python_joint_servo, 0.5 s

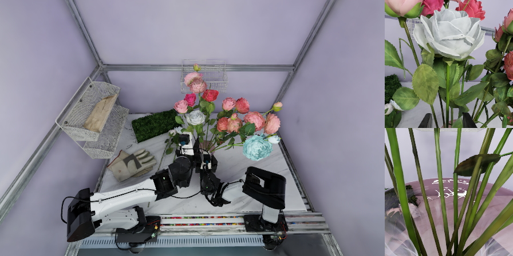R joints 66 107 37 73 66 -3, 293 -17 162, 100 0 1, 0 -100 0, 68. L joints -65 67 48 18 -50 -11, 267 42 333, 97 -26 -2, -25 -95 18, 29. Camera -119 58 888, 63 -1 -78, -1 -100 1
right.servo_j([1.158, 1.876, 0.649, 1.280, 1.155, -0.053])
right.gripper.move(0.068)
left.servo_j([-1.133, 1.170, 0.840, 0.310, -0.878, -0.196])
left.gripper.move(0.029)

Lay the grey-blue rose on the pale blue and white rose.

right.servo_j([1.156, 1.876, 0.643, 1.267, 1.180, -0.052])
right.gripper.move(0.027)
left.servo_j([-1.058, 1.234, 0.881, 0.359, -0.769, -0.186])
left.gripper.move(0.030)
